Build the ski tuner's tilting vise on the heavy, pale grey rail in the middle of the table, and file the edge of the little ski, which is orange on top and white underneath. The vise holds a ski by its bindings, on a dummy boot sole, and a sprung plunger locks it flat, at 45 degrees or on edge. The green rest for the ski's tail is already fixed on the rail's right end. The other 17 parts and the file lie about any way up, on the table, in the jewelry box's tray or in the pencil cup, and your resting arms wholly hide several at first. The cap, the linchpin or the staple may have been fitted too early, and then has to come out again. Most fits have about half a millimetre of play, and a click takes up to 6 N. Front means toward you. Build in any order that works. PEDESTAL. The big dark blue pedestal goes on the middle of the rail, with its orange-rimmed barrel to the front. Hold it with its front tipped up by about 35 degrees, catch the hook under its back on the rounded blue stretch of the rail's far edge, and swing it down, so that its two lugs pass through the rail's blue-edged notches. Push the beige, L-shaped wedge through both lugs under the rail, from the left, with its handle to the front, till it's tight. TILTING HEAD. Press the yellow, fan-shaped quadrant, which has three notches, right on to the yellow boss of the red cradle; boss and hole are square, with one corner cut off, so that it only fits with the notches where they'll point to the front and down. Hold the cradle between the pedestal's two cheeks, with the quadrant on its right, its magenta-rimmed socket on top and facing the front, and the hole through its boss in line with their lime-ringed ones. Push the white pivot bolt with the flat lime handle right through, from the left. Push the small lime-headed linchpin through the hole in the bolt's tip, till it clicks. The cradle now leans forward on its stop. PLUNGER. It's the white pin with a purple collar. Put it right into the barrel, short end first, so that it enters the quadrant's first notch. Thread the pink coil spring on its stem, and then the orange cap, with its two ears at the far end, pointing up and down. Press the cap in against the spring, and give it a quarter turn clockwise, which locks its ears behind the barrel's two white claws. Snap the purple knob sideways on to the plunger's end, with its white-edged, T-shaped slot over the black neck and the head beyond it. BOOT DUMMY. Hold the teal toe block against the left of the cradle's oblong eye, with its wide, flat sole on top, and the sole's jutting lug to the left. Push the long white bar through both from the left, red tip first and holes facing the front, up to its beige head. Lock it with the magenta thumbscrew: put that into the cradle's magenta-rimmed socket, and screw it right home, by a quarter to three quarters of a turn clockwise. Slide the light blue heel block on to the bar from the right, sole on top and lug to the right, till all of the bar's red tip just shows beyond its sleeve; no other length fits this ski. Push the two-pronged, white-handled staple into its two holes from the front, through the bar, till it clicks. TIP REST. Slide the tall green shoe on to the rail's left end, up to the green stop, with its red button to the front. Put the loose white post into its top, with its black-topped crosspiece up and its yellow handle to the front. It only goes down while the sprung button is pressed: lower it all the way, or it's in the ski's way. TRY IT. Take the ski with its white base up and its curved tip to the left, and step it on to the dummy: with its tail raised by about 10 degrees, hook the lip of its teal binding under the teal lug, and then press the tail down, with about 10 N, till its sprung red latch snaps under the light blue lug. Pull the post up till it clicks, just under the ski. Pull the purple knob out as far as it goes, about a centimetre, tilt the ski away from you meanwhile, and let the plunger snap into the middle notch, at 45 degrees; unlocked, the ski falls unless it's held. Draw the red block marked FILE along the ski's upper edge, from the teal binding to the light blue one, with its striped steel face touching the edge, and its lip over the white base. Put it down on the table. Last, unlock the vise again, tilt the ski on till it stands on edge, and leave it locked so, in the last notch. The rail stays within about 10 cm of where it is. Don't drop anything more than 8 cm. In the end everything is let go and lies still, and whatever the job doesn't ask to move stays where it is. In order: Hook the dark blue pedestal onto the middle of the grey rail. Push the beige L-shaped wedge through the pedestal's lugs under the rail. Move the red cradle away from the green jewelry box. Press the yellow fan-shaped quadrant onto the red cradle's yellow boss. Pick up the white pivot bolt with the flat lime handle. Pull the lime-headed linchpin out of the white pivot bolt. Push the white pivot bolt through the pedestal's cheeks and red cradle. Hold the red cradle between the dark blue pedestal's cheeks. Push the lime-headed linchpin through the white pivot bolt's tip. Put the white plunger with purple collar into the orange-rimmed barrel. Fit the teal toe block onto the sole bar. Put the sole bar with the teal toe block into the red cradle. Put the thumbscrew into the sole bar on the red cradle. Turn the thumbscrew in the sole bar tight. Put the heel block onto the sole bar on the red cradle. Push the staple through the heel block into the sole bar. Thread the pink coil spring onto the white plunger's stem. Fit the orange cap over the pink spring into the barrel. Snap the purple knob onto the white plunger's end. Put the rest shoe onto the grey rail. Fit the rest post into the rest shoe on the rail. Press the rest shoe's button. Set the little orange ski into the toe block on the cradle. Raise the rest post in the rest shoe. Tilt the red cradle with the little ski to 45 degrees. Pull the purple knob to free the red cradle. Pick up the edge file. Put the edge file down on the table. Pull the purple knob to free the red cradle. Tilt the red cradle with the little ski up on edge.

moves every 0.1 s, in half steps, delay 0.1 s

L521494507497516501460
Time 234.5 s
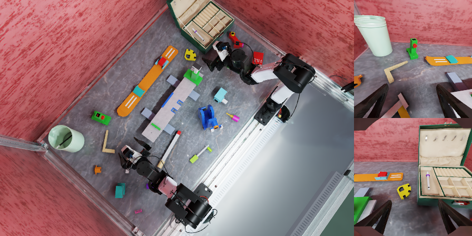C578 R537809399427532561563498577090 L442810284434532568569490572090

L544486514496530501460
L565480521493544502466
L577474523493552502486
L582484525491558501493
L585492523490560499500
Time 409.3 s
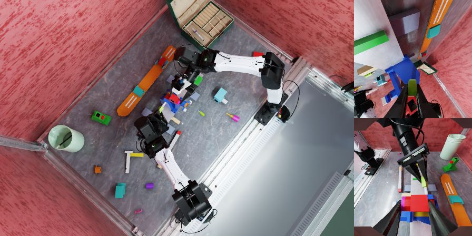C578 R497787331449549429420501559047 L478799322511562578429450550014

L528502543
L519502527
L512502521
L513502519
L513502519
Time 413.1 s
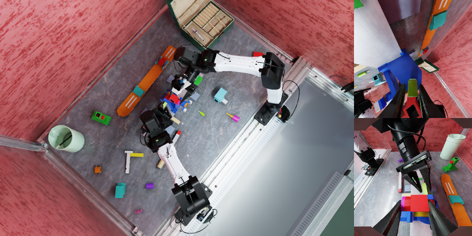C578 R497787331449549429420502559047 L483798329513559580431448550025

L489504490496496501500
L489506488494496500500
L489506488494494500500
L489506488494494500500
L491506489494496500500
L492506491496496501500
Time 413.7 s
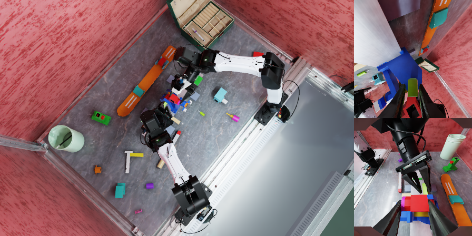C578 R497787331449549429420502559047 L483799329514559579430449550025

L492502493
L493498496
L495498496
L496496499
L498496499
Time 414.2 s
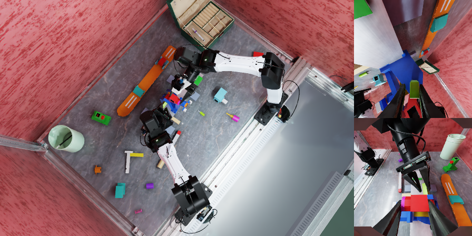C578 R497787331449549429420502559047 L482800328512561578430450550025

L500496500
L502496501
L502496501
L502496501
L502496501
L502496501
L502496501
L502496501
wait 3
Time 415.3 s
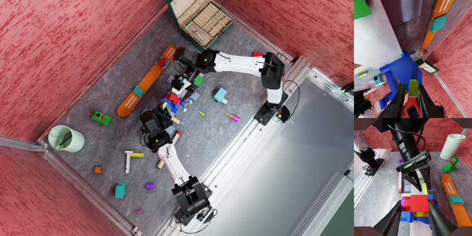C578 R497787331449549429420502559047 L482799328512561579430449550025

hold
R499500502500500500514
R500500506500502500513
R498500506500502500511
R495500515503504503500
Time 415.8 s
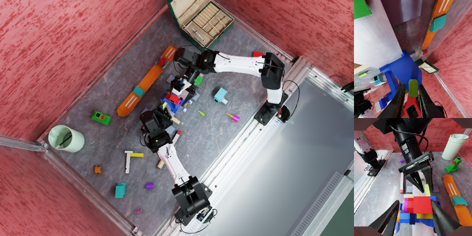C578 R497787329451548427419504558059 L482799328512561579430449550025

R494502519505506504500
R494502519505506504500
R494500519506506502500
R494500519506506502500
R494498519506506502500
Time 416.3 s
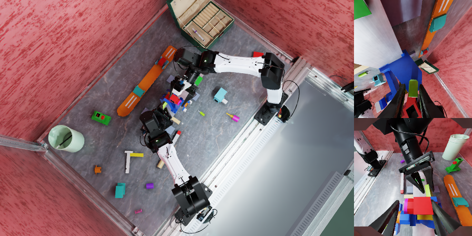C578 R497787329450547427419504558059 L482799328512560579430449550025

R494498517506504502500
R496500513506504502500
R496500513506504502500
R494498511506504502500
R495498509
R496496505
R497494503
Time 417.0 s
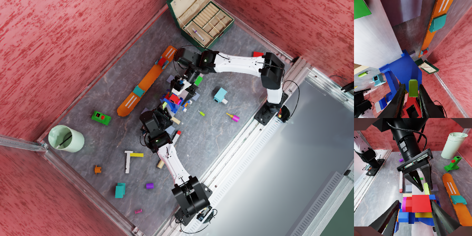C578 R497788331450549429420503559059 L482799328512560579430449550025

R497494503
R497492501
R497492501
R498492499
R498494499
R500496500
